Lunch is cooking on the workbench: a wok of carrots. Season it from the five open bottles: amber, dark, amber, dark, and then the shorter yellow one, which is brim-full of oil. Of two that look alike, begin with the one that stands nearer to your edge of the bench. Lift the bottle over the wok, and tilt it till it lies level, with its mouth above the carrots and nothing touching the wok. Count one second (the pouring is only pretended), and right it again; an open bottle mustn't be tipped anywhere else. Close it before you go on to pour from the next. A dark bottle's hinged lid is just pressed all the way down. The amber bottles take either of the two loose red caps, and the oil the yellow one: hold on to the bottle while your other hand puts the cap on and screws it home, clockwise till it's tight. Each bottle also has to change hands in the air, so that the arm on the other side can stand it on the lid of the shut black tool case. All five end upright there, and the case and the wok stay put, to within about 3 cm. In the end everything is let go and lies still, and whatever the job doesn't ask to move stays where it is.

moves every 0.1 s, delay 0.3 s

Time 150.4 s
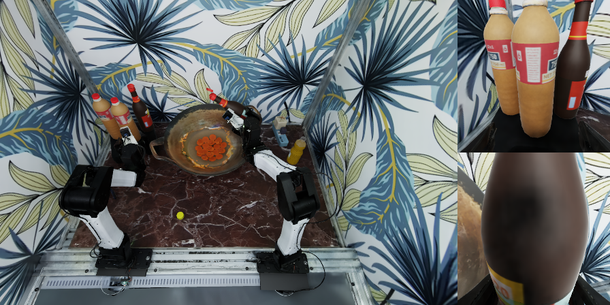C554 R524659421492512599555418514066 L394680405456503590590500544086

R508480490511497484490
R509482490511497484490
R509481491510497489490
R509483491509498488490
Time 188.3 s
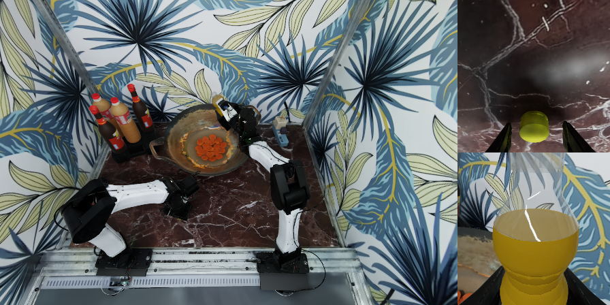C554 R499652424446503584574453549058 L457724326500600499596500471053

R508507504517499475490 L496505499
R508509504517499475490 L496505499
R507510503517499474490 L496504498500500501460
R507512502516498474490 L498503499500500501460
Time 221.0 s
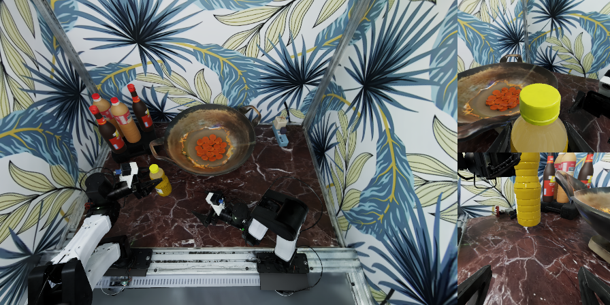C554 R478695331410507543544502590092 L442665347587499550550501413052

R502487497503499505500 L473502519494493498490
R502488497503499505500 L467500526494490498490
R502489498503499504500 L473499521496491499490
R501492499503499504500 L474497524497491499490
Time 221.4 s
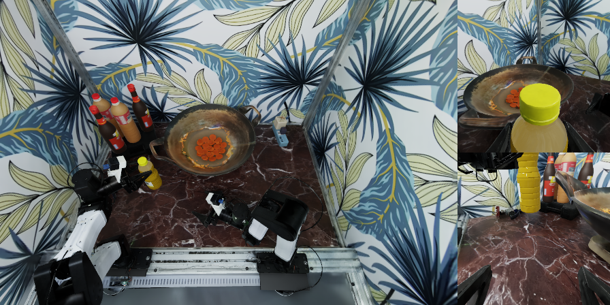C554 R478694330410507543543502590092 L432661352581499558558502419052

R500493500502500504500 L473499528497490499490
R500493500502500503500 L467500535496488498490
R500493500502500503500 L472501529496489498490
R500493500502500503500 L473501531497488498490
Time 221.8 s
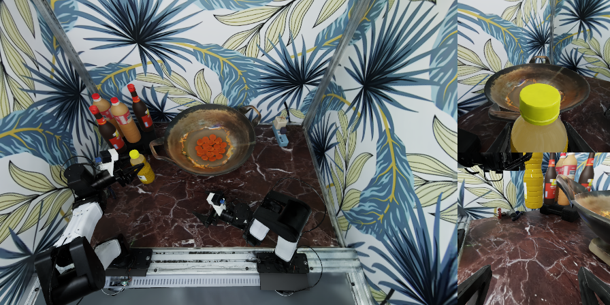C554 R478693330410505542542502591092 L424659358576499565565501424052

R500493500502500503500 L473501534497488499490
R500493500502500503500 L470502541497486498490
R500493500502500504500 L474503534497487498490
R500493500502500503500 L475504535497487499490
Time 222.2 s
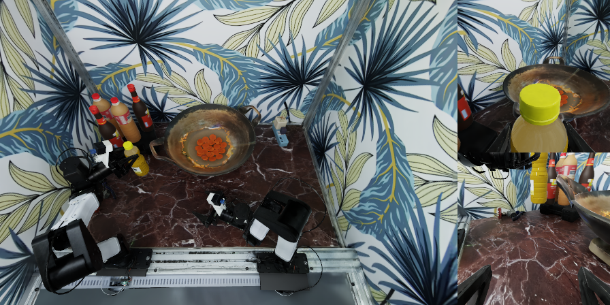C554 R478693330410505542542502591092 L416658367570499572572501430052

R500493500502500503500 L477503538497487499490
R500493500502500503500 L475503545497486499490
R500493500502500503500 L479505537497487499490
R500493500502500503500 L483507537497486499490
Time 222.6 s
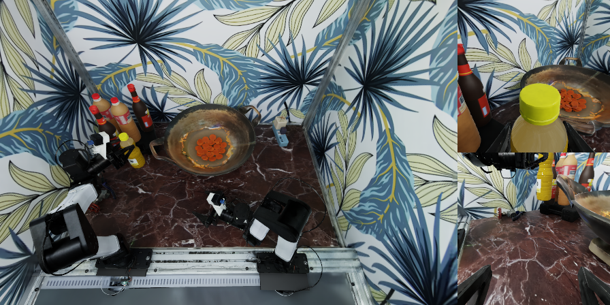C554 R478693330410505542542502591092 L409658378562500579579500438052

R500494500502500503500 L486506540498485499490
R500493500502500503500 L486505547498484499490
R500493500502500504500 L486504539499485499490
R500494500502500503500 L489505539499484499490
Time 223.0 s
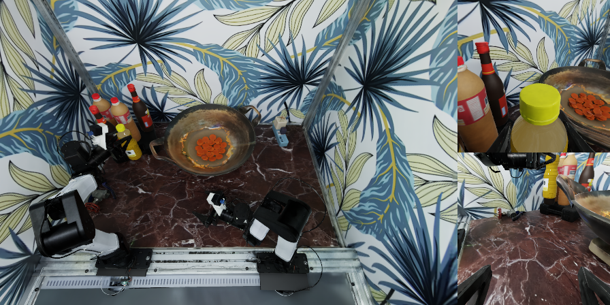C554 R478693330410505542542502591092 L403658389552501585585499448052

R500493500503500503500 L494505541500482500490
R500493500503500503500 L498504546500482500490
R500493500503500503500 L497503537500485500490
R500493500503500503500 L497502530501486500490
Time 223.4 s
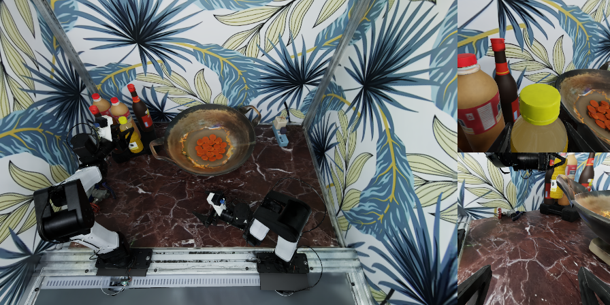C554 R478693330410505542542502591092 L401660401541502591591497459052

R500493500503500503500 L499501525501488501490
R500493500503500503500 L501500524501489501490
R500493500502500503500 L504499522502491501490
R500493500502500504500 L504499518502493501490
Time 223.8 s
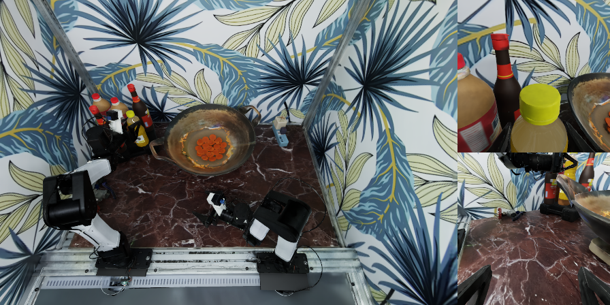C554 R478693330409505542542502591092 L404662411531504595595497469052

R500493500502500504500 L502500515501494501490
R500493500502500503500 L499499513502494501490
R500493500502500503500 L499498512502495501490
R500493500502500504500 L501498512502495500490
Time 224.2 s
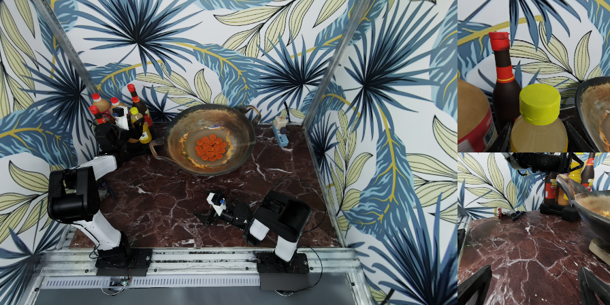C554 R478693330409505542542502591092 L406663417525505597597498475052

R500493500502500503500 L502498512502496500490
R500493500502500503500 L502497510502497500490
R500493501503500503500 L500497508502497501490
R500493500503500503500 L498496506502497501490
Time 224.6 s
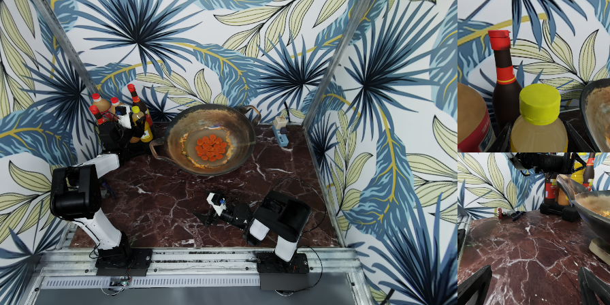C554 R478693330409505542542502591092 L407664420521505598598498479051

R500493501502500504500 L498497505
R500493501502501504500 L499497504
R500493501502501504500 L500498504
R500493501503501503500 L500498503
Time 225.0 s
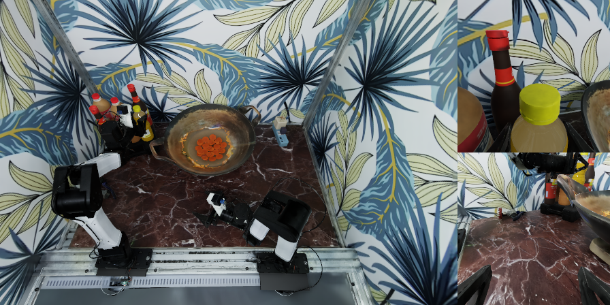C554 R478693330409505542542502591092 L407663421520505598598498480051

R500493501503501503500 L500498502
R501493501502501504500 L499497501
R500493501502500504500 L499496501
R500493501502500504500 L500496500
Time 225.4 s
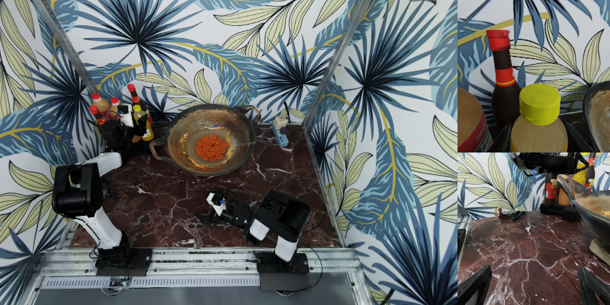C554 R478693330409505542542502591092 L407664422519505598598498481051

R500493500503500503500 L500498500
R500493501503500503500
R500493501502500504500
R500493500502500504500
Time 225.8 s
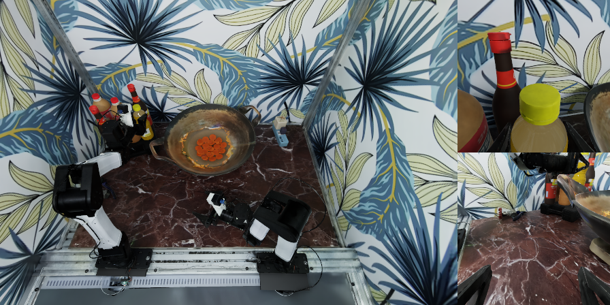C554 R478693330409505542542502591092 L407663422518504598598498482051

R500493501502501504500
R500493501503500503500
R500493500503500503500
R500493500503500503500
R500493500502500504500
R500493500502500504500
R500493500502500504500
R500493500503500503500
R500493500503500503500
R500493500502500504500
R500493500502500504500
R500492500501500503500 L500512499501500500490
R500492500502500503500 L499522497503500500490
R500493500502500503500 L499532496502500500490
R500493500502500503500 L499538495499500499490
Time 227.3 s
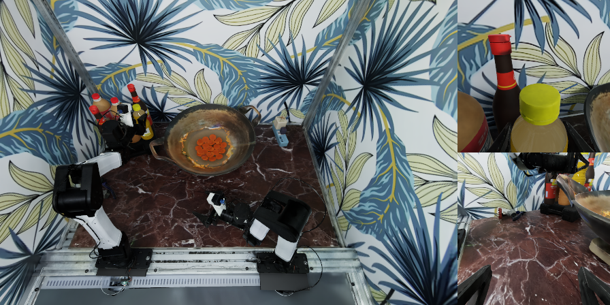C554 R478693330409505542542502591092 L407663422518503598598499482051

R500492500502500503500 L500533496
R500493500502500503500 L500525497500500500490
R500493500502500503500 L500512497
R500493500502500503500 L499511496
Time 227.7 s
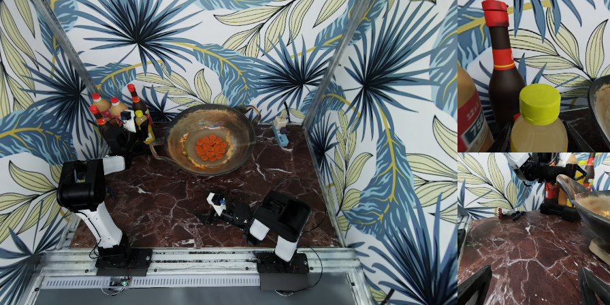C554 R478693330409505542542502591092 L407673422518504598598499482051

R500493500502500503500 L499511496
R500493500502500503500 L500511496
R500493500502500503500 L500511496497501499518
R500492500502500503500 L500511496497501499518
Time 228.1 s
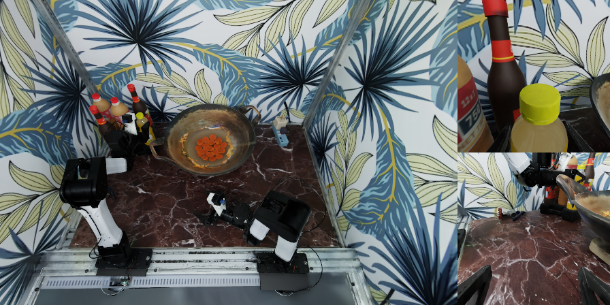C554 R478693330409505542542502591092 L407675422518501598598499482051

R500492500502500503500 L500511497497501499516
R500493500502500503500 L502520497493501499500
R500493500502500503500 L502525498490501499500
R500493500502500503500 L501524498491500499500
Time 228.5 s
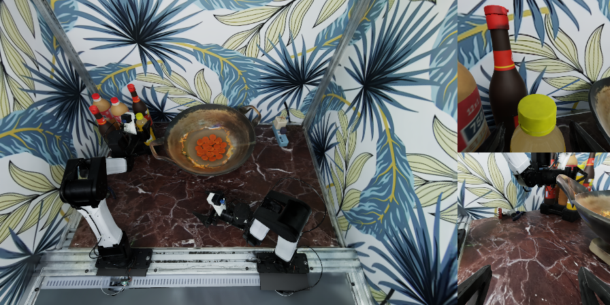C554 R478693330409505542542502591092 L407671422518495598598501482067

R500493500502500503500 L501519500492500499500
R500493500502500503500 L500516500493500499500
R500493500502500503500 L499511501495500499500
R500493500502500503500 L499507501497500499500
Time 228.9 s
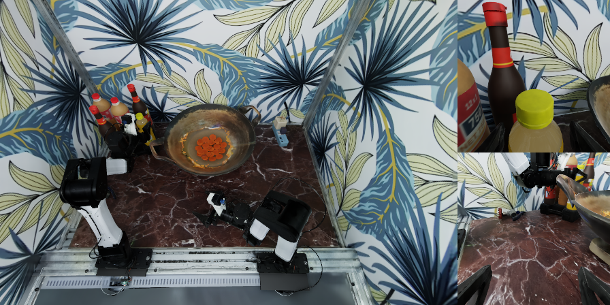C554 R478693330409505542542502591092 L407673421519497598598500481068

R500493500502500503500 L498500486
R500493500502500503500 L496494472
R500493500502500503500 L496490471
R500493500502500503500 L492474470504500500500
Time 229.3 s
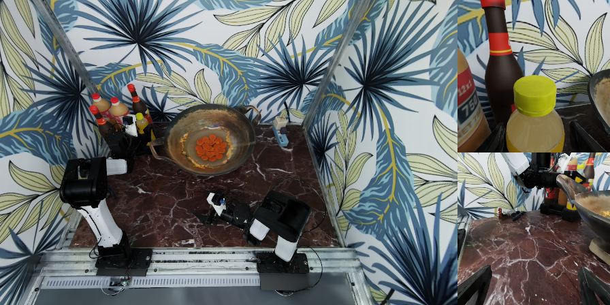C554 R478693330409505542542502591092 L407677420519502598598499481068

R500493500502500503500 L490469472506500501500
R500493500502500503500 L490475470504500500500
R500493500502500503500 L493481480504500500500
R500493500502500503500 L495485484503500500500
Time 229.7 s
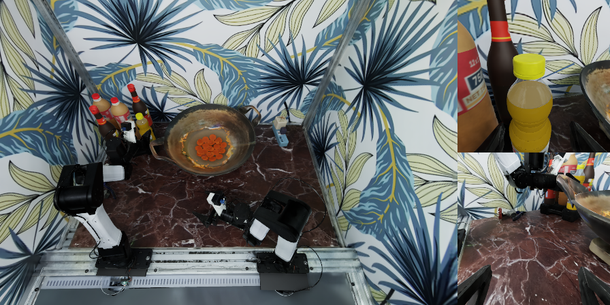C554 R478693330409505542542502591092 L407678411519506598598498481068

R500493500502500503500 L495487486
R500493500502500503500 L494486484
R500493500502500503500 L493483486504499501500
R500493500502500503500 L494484487504499501500
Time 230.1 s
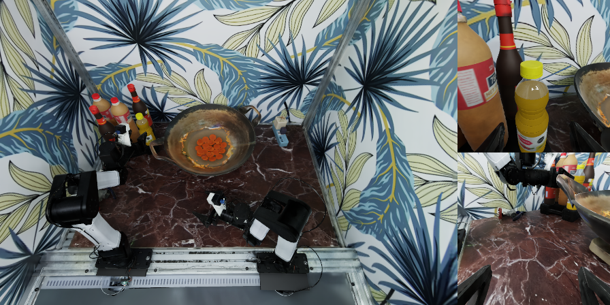C554 R478693330409505542542502591092 L406675405520505598598498480068

R500492500502500503500 L495486489503499500500
R500493500502500503500 L495487489503499500500
R500492500502500503500 L495486489503499500500
R500493500502500503500 L495487490503499500500
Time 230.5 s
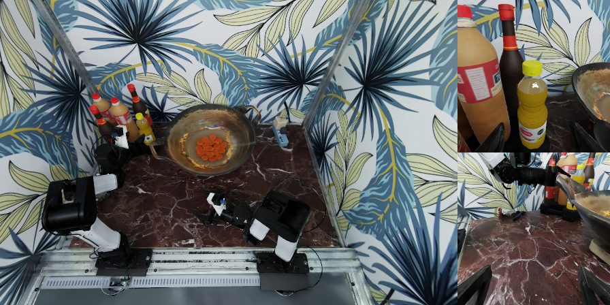C554 R478693330409505542542502591092 L405674401519505598598498481068

R500492500502500503500 L495488493503499500500
R500493500502500503500 L496489496503500501500
R500493500502500503500 L496490497503500500500
R500493500502500503500 L496490498503500500500
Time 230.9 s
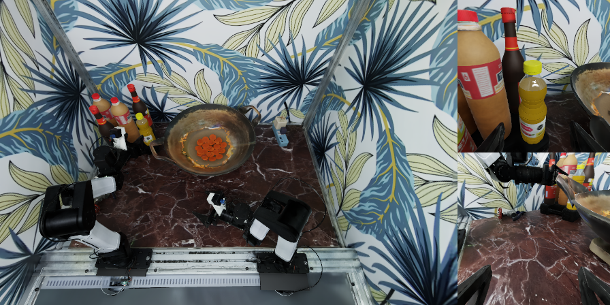C554 R478693330409505542542503591092 L404673398519505598598498481068

R500493500502500503500 L497490498503499500500
R500493500502500503500 L497490498503499501500
R500493500502500503500 L499492499
R500493500502500503500 L499495499
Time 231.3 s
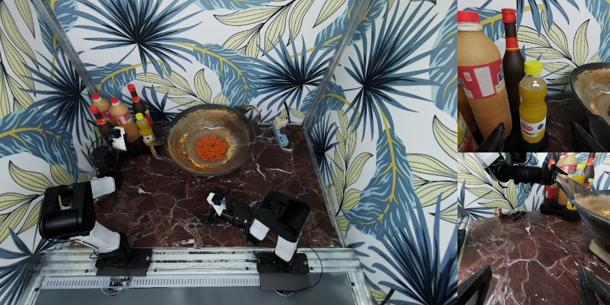C554 R478693330409505542542503591092 L404672398520505598598498481068

R500493500502500503500 L499499500
R500493500502500503500
R500493500502500503500
R500493500502500503500
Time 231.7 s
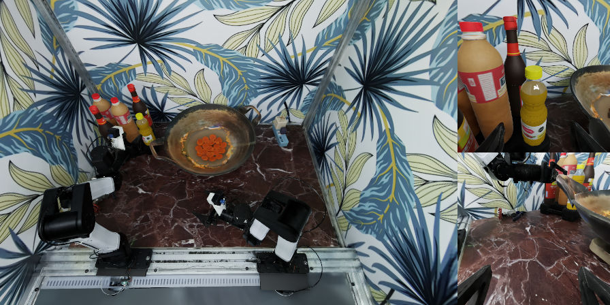C554 R478693330409505542542503591092 L404670398519503598598498481068

R500492500502500503500
R500493500502500503500
R500493500502500503500
R500493500502500503500
R500493500502500503500
R500493500502500503500
R500493500502500503500
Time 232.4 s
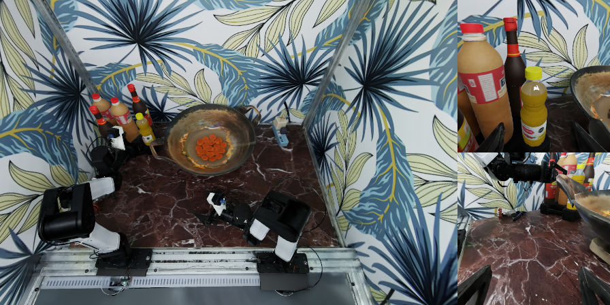C554 R478693330409505542542503591092 L404670398519502598598499481068

R500493500502500503500
R500493500502500503500
R500493500502500503500
R500493500502500503500
R500493500502500503500
R500493500502500503500
R500493500502500503500
R500493500502500502500
R500493500502500502500
R500493500502500502500
R500493500502500502500
R500493500502500502500
R500494500
R500495500
R500496500
R500496500
